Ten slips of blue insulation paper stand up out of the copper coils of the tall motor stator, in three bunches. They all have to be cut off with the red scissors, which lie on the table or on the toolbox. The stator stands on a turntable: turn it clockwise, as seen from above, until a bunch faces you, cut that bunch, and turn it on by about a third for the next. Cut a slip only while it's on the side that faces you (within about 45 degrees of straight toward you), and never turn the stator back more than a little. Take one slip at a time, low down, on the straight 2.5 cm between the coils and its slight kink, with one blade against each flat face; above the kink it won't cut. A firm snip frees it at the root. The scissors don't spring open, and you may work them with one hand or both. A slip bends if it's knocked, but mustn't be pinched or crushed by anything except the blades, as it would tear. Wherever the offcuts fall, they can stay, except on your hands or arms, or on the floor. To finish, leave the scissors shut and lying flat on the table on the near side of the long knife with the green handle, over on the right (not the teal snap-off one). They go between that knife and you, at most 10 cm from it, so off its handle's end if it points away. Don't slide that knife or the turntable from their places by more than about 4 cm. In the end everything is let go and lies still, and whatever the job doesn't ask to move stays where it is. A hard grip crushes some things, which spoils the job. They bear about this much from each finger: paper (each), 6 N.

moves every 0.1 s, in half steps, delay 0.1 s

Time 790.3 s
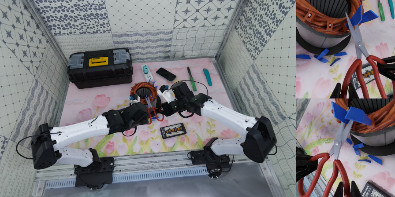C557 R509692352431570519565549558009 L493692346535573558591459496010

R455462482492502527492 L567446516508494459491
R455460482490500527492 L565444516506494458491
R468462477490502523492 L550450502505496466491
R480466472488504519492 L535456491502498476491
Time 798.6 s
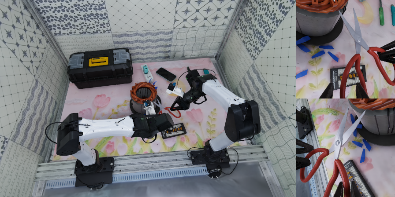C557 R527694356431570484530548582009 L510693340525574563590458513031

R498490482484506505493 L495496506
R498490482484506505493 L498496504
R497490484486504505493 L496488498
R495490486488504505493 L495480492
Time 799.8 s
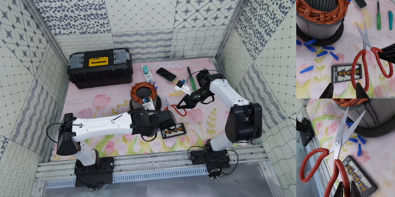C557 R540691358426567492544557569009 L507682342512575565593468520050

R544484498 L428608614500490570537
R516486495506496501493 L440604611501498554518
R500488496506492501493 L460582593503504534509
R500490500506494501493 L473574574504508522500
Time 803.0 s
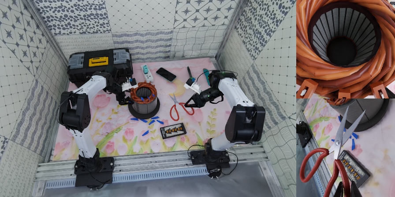C557 R546689358426567494545556569009 L472705383565576499511490401089

L548492528519556468500
L548492520517544467500
L543496514515532471500
L537500509510522473500
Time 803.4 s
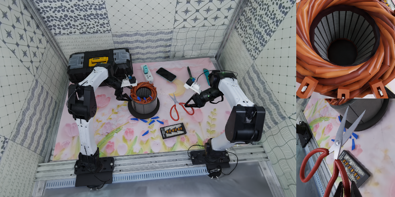C557 R546689358426567494545556569009 L472705387566574489491493401089

L521506508510516475500
L505510508508514477500
R487502487500506500493 L489500509506512478500
R472502471500512500493 L473488510502508482500
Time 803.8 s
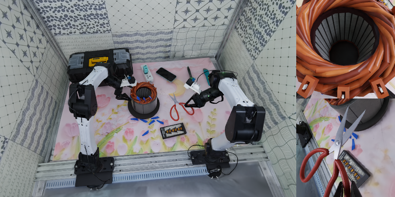C557 R545689358426567495546556569009 L472705389569571489485499401088

R435508442500524500493 L455470486495490486500
R406514425498538502493 L444454455487476489500
R381516433496548502493 L450444405477458490460
R373510463496560504493 L460422384475442490460
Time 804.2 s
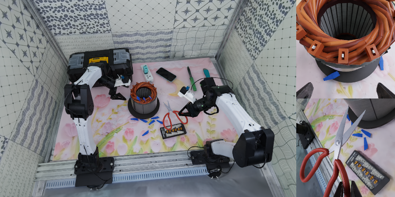C557 R532690339427569499550553568009 L461702385571570494495496400068

R361508504495570506493 L477426369471434487461
R351508525497578506493 L489438373467430485480
R343500544501584508493 L501460372459428484490
R338492558507586513493 L508470370455426482500
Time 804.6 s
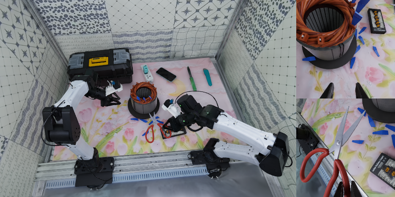C557 R511694328433574507563552558009 L457691361571569510528484405029

R363478568513576517493 L515476371453426482500
R388458568516562525493 L521482371451424484500
R428448566518546528493 L535498405457440486500
R455456554516532524493 L541516441463454489500
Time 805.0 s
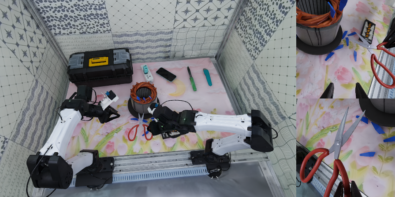C557 R495697332438575524576550540009 L460685339570567524556469423029

R470468540513522517493 L528522482471468491500
R475474532511514515493 L514522503478478494500
R475476528511510513493 L503512512490484495500
R475476528511508513493 L503508510494492495500
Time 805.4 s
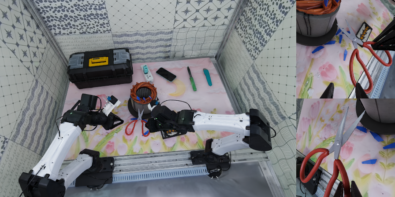C557 R494696334438573528578551536009 L463687336569568525564459435029

R478478524511508513493 L504510504
R480478518509506511493 L504510502
R487484513505504508493 L504508500
R492490505501500506493 L504504500
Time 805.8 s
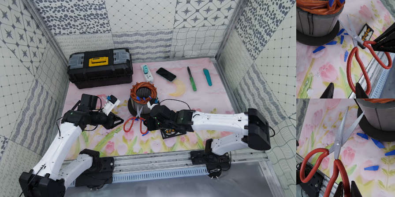C557 R491693337436569534577553536009 L463688337569568526565458437029

R496496500 L504500500
L504498498
R502504498 L504498498
R502504498 L502500496
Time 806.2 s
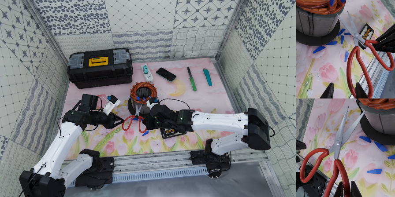C557 R491692337435568534576554536009 L463689337569568525565458437029

R502504496 L502498498
R501504494
R501504494
R502504496
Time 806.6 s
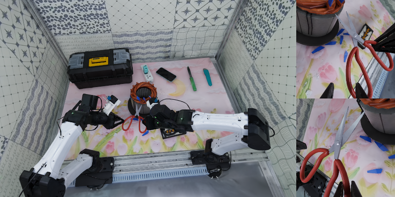C557 R490692337435568533575555536009 L464689337569568525564457437029

R502504498
R502504498
R502504498
R502504500
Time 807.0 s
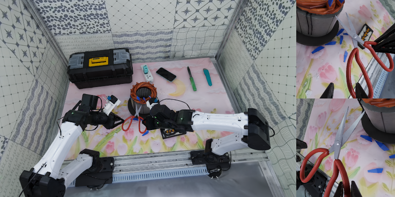C557 R490692336434568533575555537009 L464689337569568525564457437029

R504504500
R502504500
R502504498
R502504498
R502504500
R504504500 L505500494502494502500
R502504500 L511502489502486502500
R502504498 L515506493504486502500
L510514505504486502500
L506520521502488504500
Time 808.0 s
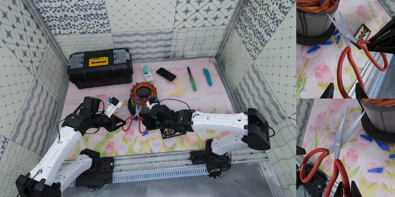C557 R490693336435568533575555537009 L466688334570567527565457438029

L508522523502490504500
L516522525504494504495
L521520530504494502495
L516516527506494503489
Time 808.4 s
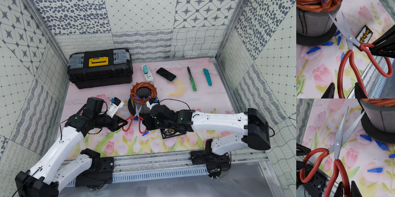C557 R491693336435568533575555537009 L469691336569568527567456440025

L510514525506494503491
L502508518506494503480
L499504514506496503484
L501500510508500501489
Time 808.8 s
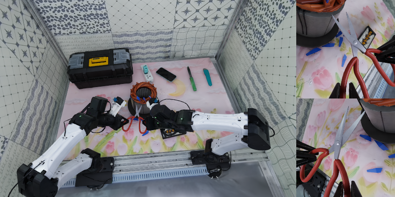C557 R491693336435569533576554537009 L470693338567569527569456443011

L503498508510502501490
L503498506510502501490
L501498506510502501491
L501496506510502501491
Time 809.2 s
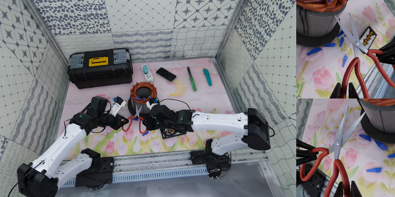C557 R491693336435569533576554537009 L470694338567569528569456443010

R493496507500508500493 L495492516508508501491
R487494513498514500493 L488490525506516501491
R489494515498514500493 L490488523506516499491
R491492513498512502493 L493484515508512499491
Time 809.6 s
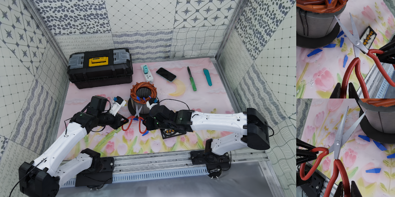C557 R490694338437569535578553535009 L469694341568569525567456440010

R493490505498506502493 L498484504506508501491
R495490506498506502492 L498484502506506501491
R495490506498506502493 L498484502506504501491
R495490506498506502493 L498484502506504501491
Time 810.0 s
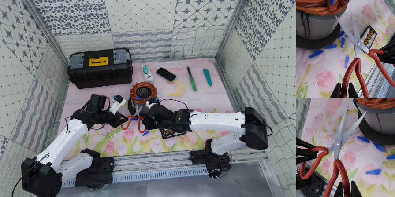C557 R490694338437569536578553535009 L469694341568569525566456439010

R496492504498506502493 L500486502504504500491
R496496502 L500490500
L502494500
hold
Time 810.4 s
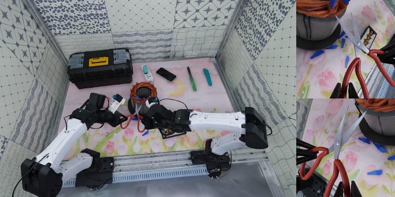C557 R489692338437569537578553533009 L468693341568569525566457439010

L502498502
L502496502
L502498502
L502498502
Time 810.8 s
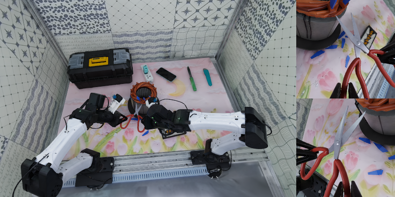C557 R489692338437569537578553533009 L468693341568569525566457438010

L502498500
hold
hold
hold
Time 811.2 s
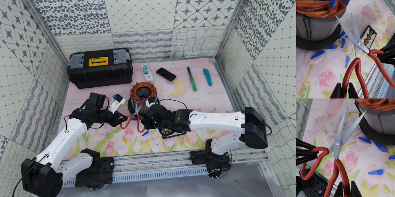C557 R489692337437569537578554532009 L468693341568569525566457438010

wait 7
R506502519498496502493 L506498519498492502491
R511502537493494505493 L509498535493484505491
R514502551493496505493 L514498551493484505491
R511500553 L513498557496488504491
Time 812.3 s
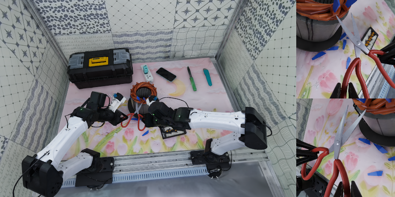C557 R490692342436569534577556532009 L470693345566570526569457441010

R503502534500512502493 L511500537498480502491
R492500517500524502493 L511500517500468502491
R467478507503528514493 L524490498499470494491
R447458505504530524492 L539484485499474486491
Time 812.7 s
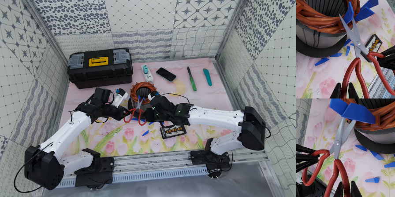C557 R490692346438568538578557524009 L472692349562571532575458449010

R443452507505522531493 L541484486498486482491
R443442511507514535493 L545480486498498478491
R447440509507506533492 L543478488498506478491
R445438509505504535492 L543476488498506478491
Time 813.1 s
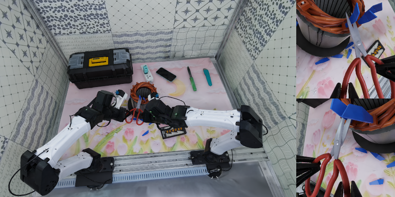C557 R489692346441568544580557519009 L472692348559572537579458454010

R458446498504502526493 L529476485497504484491
R469452489502500518493 L518474480499502488491
R475464466501502512492 L505480462499500492491
R481480444499502506492 L495488443498498496491
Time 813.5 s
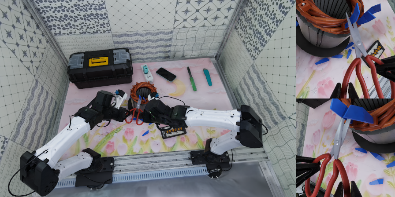C557 R488691345442568545580556519009 L472691347559571538579459454010

R509494447498488504493 L509498443496490498491
R538506461498476500493 L524510452496484498491
R566512482498454500492 L551514470496478498491
R582514499500440498493 L564516482498474498491
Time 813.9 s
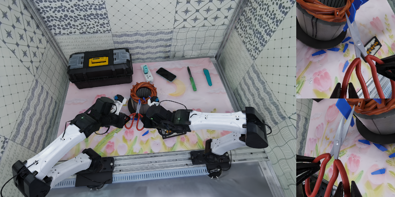C557 R492690337437568537578557526009 L474690338557572540581459457010

R583514509502434498493 L567514494500472498491
R579516511504434498492 L565518494498472498491
R562518507504444498492 L547518492496476500491
R546516502506452499492 L535516491496482500491
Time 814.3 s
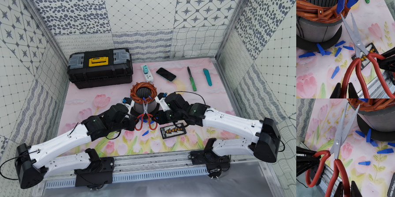C557 R505691340428568515566560546009 L485691338553570548585459466010

R526510498508468499492 L517510491496488502491
R512508497508480499492 L507508495496490502491
R502504498508488499492 L500506498496490502491
R500504500508492499492 L498504500496492500491
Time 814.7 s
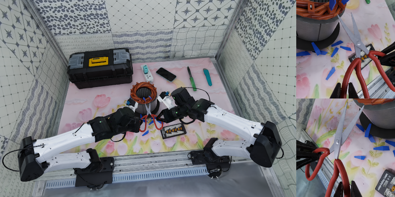C557 R508692340427568507561560552009 L488692337552570549585459468010

R500504500508494499492 L498504500496492500491
R500504500508494499492 L498504500496492500491
R500504500508494499492 L498504500496492500491
R500504500508494499492 L498504502496494500491
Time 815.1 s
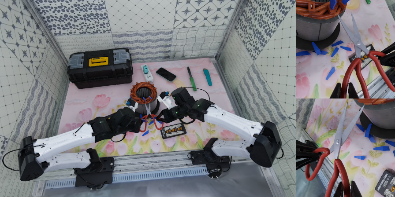C557 R508692340427568507561560552009 L488692336552570549586459469010

R500504500506494499492 L498504502496494500491
R500502500506496501492 L498504502
R500502498504496500492 L496504500
L496502500
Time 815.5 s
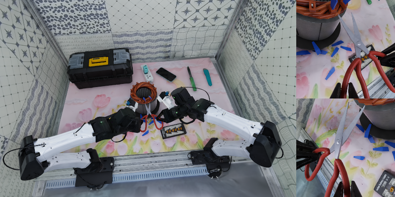C557 R508692340427568507560559554009 L488692337551571549586459470010

L496502502
hold
hold
hold
